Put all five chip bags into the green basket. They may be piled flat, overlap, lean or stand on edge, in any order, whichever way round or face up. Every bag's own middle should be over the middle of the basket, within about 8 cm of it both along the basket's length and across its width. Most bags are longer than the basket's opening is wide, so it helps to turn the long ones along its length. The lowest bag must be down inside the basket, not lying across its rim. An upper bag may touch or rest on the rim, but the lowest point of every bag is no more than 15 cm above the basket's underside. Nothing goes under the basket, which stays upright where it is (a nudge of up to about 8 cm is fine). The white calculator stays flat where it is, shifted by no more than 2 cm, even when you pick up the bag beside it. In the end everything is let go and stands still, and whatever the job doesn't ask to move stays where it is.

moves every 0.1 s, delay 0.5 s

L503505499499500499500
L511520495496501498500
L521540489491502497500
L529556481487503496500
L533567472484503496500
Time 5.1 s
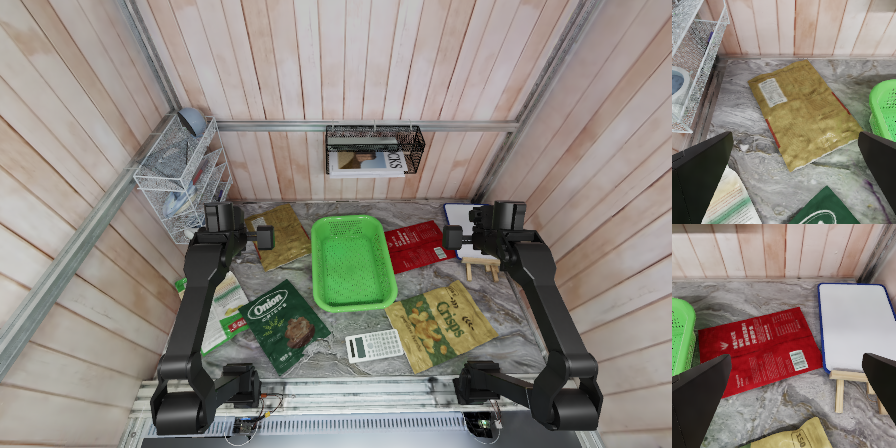C551 R593655369502565576600499499086 L437655370496564577600503503087

L533574463482503497500
L529576455482503499500
L523572450483503501500
L516565450484503502500
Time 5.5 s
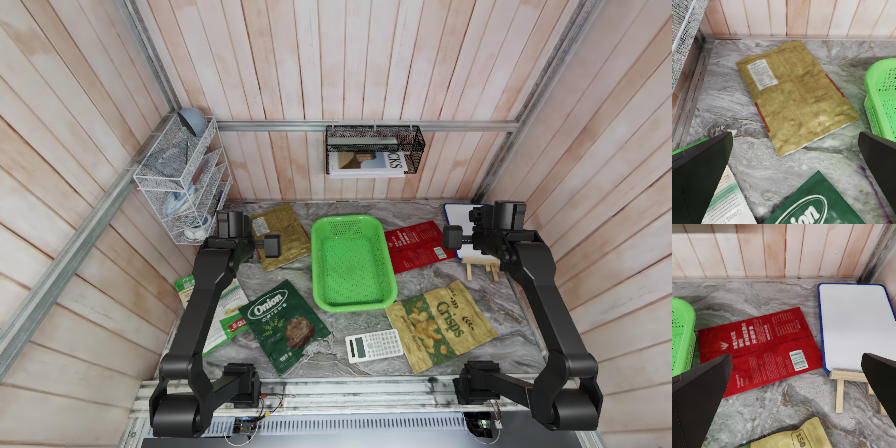C551 R593655369502565576600499499086 L444669365500572569600500500087

L509554454486502503500
L503540463490501503500
L501523477495501502500
L500509491
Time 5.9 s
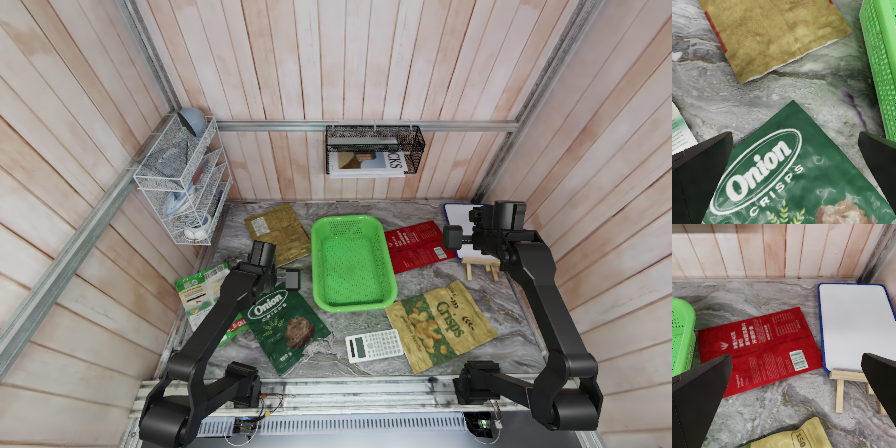C551 R593655369502565576600499499086 L456698348503587549600498496087

hold
hold
hold
hold
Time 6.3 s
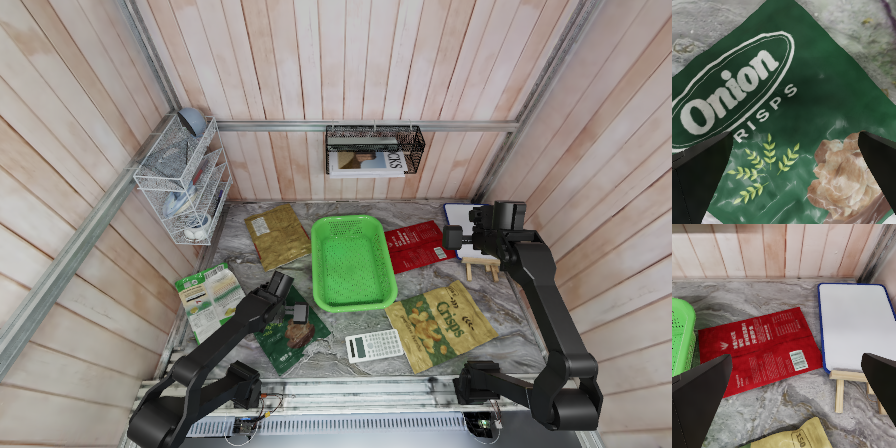C551 R593655369502565576600499499086 L458715332500593536600502495087

L500502500
L500504500
L500505500
L500505500
L500505500
L500505500
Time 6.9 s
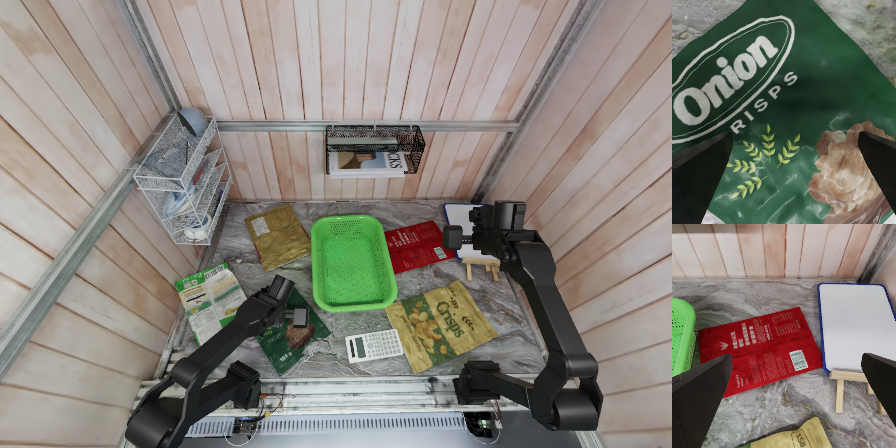C551 R593655369502565576600499499086 L458715332501593536600501494087

L500505500
L500505499
L499505500
L500506499
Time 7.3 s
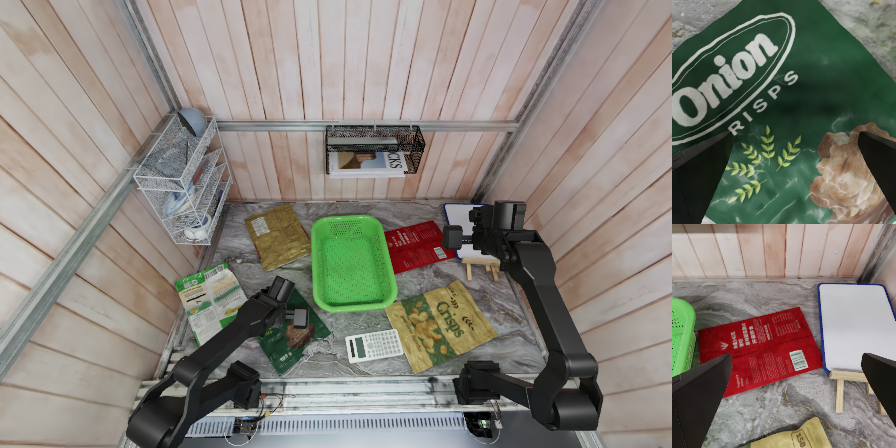C551 R593655369502565576600499499086 L458717332501593536600501494087

L500506500
L500505500
L499505500
L500505500
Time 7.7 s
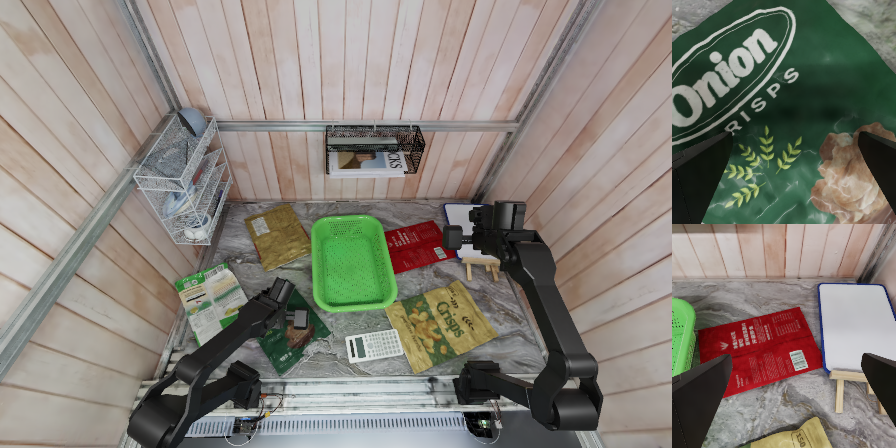C551 R593655369502565576600499499086 L458719332501593536600501494087

L500500500
L500500500
L500500500
hold
